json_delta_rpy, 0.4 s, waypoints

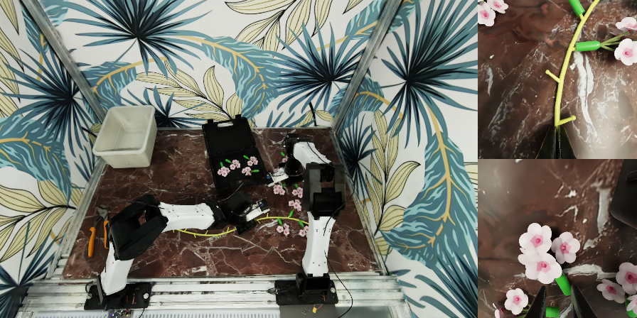R 409 -299 22, -2 2 -100, 95 31 -1, 25. L 246 -147 14, 21 -59 -78, -95 -32 -1, 5. Camera -99 -74 880, 60 -2 -80, -2 -100 1

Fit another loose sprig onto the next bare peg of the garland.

{"right": {"position": {"x": -0.7, "y": 5.0, "z": -6.5}, "rotation": {"roll": 0.2, "pitch": -1.3, "yaw": -0.4}}, "left": {"position": {"x": -8.7, "y": 9.2, "z": -27.1}, "rotation": {"roll": 3.4, "pitch": 2.8, "yaw": -0.6}, "grip": 0.00}}
